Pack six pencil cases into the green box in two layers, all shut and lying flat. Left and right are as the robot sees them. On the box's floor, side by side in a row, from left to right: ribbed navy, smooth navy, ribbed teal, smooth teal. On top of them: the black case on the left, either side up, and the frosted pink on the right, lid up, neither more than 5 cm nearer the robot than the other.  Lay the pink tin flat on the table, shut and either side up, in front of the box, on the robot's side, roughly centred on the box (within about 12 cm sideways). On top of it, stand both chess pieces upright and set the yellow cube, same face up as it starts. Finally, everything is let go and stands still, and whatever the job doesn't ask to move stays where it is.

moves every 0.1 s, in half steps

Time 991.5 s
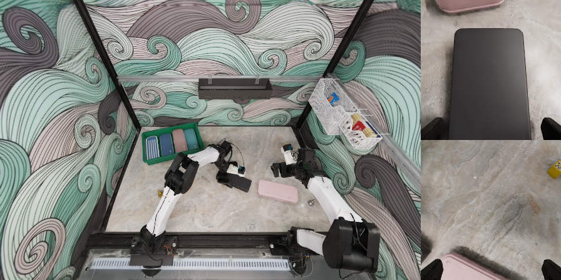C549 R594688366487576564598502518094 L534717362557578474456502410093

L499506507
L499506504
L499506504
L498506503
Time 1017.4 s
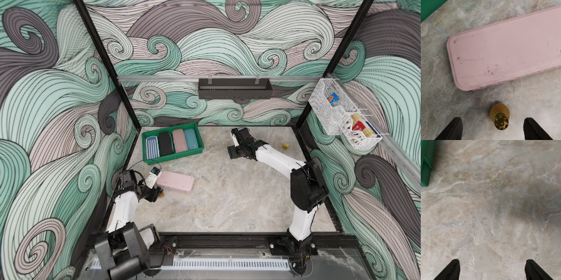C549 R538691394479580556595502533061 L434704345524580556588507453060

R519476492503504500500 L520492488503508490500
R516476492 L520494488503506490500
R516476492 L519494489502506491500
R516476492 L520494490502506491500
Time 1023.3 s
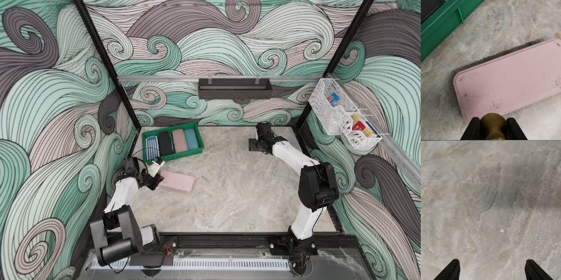C549 R570689401500579561600502498061 L437697358532578554584504446028

R566510526498526499500 L505502552500498500490
R577510532500530500500 L505512565
R562506525500524500500 L502500560
R564504525500526500500 L496502548509496505490
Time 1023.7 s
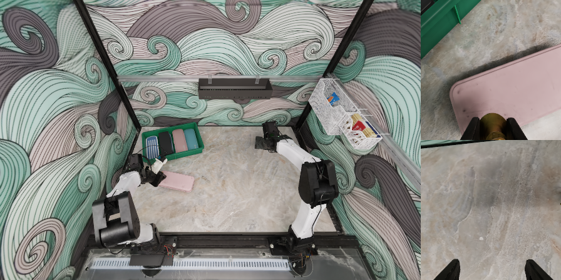C549 R581691405508580560599502485061 L438702363533579551583500445028

R565502528500528500500 L494510536510496503490
R574504532500530500500 L495528529508498503490
R561508522498524499500 L499528517
R568512517496526499500 L500516510
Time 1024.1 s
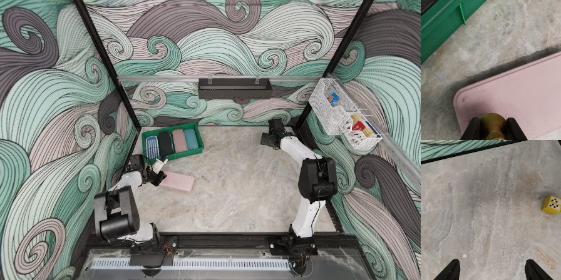C549 R591690409515579560596503472061 L438706365533579552584502445028

R569514519494528498500 L500498513
R579512526496532499500 L500494513
R559512516496524499500 L501496508
R565516510494526498500 L502498507
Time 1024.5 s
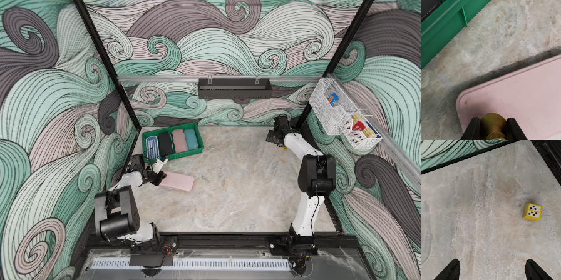C549 R602691413523578558592503460061 L438706366532578554584503445028

R567520512494526498500 L501498506
R572520521496530499500 L500498503
R582528521496532499500
R586534519493534499500
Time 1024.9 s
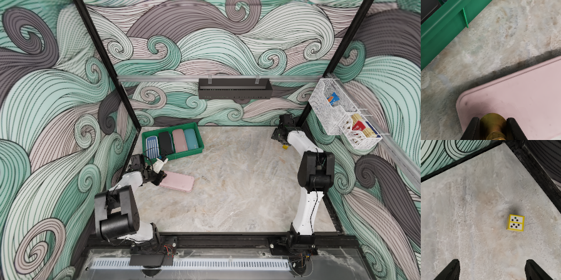C549 R611693416529578555586503450061 L438706366532578554584504446028

R577534515493530499500
R564544512493526499500
R549550505493522499500
R539552505494520498500
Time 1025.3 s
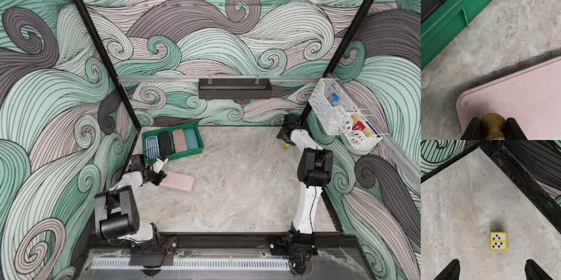C549 R622698420536579550579503439061 L438706366531578554584504446028

R532544505496516499500
R522538504498512499500
R515530507501508498500
R509526507501506498500
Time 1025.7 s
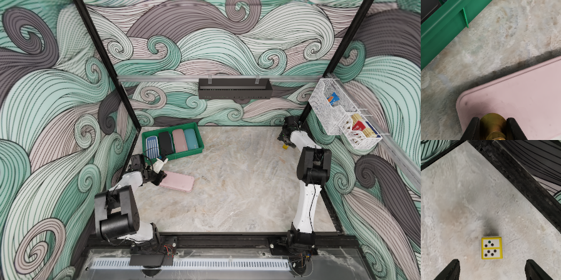C549 R625704420538580546576502435061 L438706366531578554584504446028

R505530504
R504538498497504498500
R504542495494504498500
R504544495494504498500
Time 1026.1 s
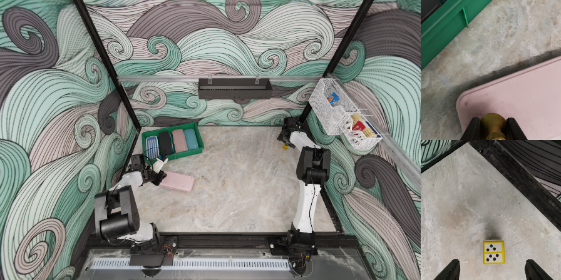C549 R625705421538579548575503434061 L438706366531578554584504446028

R504542495494504498500
R504536495496504499500
R502530494496504499500
R502526494496504499500
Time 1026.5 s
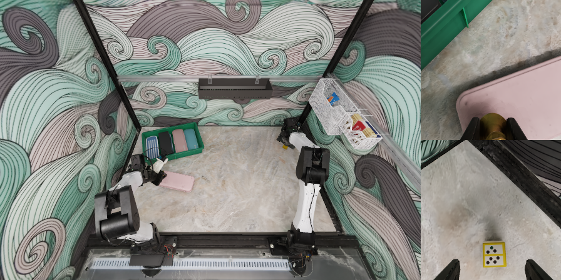C549 R625707421539579548575503434061 L438706366531578554584504446028

R503526492494504498500
R502526491494504498500
R502526491494504498500
R502524491494502498500
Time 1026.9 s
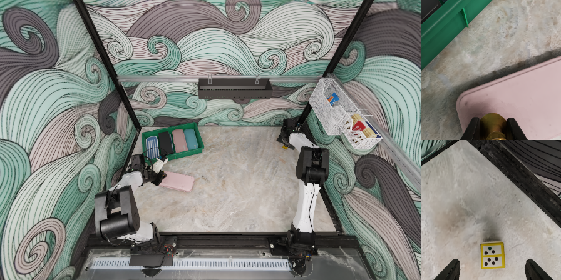C549 R626709421540579547574502433061 L438706366531578554584504446028

R502516494
R501506498
hold
R499496502
